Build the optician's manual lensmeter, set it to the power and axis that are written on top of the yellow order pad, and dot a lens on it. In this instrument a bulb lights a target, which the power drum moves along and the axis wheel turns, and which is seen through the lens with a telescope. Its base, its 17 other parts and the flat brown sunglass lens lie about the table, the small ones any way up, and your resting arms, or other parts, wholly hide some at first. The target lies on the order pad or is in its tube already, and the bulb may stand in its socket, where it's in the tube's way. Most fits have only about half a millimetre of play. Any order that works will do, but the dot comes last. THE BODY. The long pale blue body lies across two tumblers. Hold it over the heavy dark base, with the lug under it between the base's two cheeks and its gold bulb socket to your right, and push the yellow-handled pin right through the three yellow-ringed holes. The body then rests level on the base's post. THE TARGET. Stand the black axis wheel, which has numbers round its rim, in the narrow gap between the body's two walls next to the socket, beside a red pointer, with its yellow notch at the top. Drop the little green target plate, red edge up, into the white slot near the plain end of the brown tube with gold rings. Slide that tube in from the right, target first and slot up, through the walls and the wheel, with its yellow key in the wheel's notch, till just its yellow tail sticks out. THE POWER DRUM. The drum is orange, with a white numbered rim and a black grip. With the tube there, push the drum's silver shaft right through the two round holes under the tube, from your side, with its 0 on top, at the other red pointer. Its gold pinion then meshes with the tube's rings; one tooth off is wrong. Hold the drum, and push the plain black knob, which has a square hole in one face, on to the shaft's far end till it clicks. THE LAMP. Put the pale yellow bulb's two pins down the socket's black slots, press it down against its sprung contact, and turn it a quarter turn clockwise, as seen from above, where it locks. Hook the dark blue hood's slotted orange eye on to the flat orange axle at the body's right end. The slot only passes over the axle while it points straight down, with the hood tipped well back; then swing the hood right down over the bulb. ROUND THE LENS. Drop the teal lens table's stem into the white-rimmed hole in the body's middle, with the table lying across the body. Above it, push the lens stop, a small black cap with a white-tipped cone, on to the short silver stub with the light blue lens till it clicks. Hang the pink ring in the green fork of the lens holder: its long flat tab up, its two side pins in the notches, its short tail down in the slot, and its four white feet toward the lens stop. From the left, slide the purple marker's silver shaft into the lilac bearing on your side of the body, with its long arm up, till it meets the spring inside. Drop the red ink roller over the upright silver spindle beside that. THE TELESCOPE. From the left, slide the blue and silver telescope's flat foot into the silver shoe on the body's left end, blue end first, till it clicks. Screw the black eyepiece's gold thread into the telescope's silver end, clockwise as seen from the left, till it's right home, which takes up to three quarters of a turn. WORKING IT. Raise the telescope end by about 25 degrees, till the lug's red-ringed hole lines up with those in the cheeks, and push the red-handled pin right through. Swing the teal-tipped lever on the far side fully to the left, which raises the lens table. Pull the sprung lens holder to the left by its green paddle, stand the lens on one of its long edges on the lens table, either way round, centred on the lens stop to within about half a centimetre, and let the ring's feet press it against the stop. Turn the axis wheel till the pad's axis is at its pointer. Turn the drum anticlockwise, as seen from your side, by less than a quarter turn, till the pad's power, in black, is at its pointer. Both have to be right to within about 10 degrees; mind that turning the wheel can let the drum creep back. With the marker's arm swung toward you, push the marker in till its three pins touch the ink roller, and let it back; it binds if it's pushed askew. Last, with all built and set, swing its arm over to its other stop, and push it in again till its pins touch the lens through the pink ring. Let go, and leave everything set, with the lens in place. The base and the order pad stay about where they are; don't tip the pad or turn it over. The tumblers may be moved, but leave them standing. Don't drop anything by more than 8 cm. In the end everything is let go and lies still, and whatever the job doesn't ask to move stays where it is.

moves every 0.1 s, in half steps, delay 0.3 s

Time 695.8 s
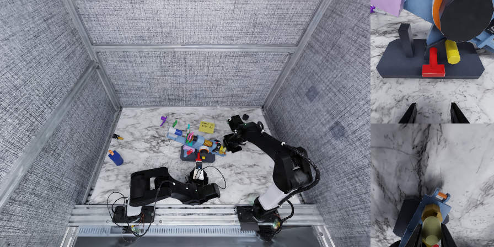C550 R560697365480597513531519407021 L520707340508542590600497492040

R502494492470558505490
R502494496472558506490
R499494497479544505490
R499494497487528504490
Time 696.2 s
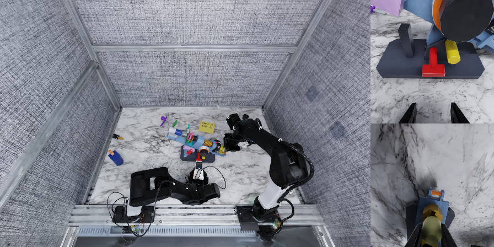C550 R560697365482598507505508400021 L520707340508542590600497492040

R499494497491516504490
R501494498494510503490
R500494500494508503490
R500496500494508503490
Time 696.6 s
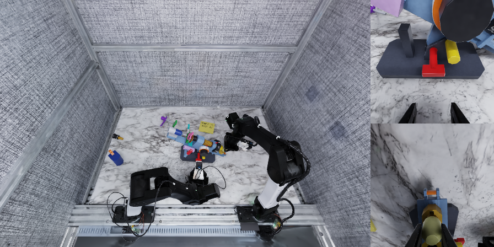C550 R560697365483598502487500401021 L520707340508542590600497492040

R498496499496506503490
R498496499498506504490
hold
hold
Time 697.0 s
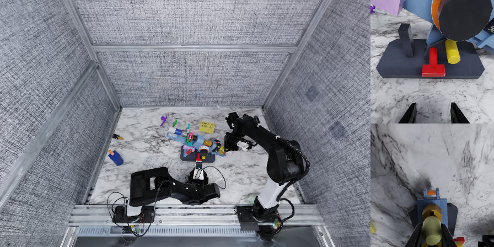C550 R560697365483599501485498401021 L520707340508542590600497492040

hold
hold
hold
R498498499499502502515
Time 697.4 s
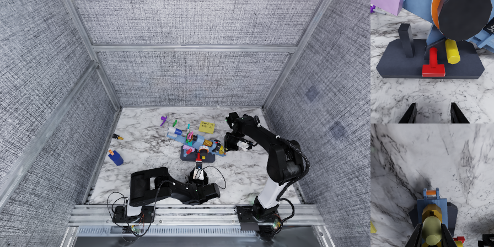C550 R560697365482598500485498401021 L520707340508542590600497492040

R498498499499502502515
R500498500500498500512
R505498503505492496500
R507500504505490494500
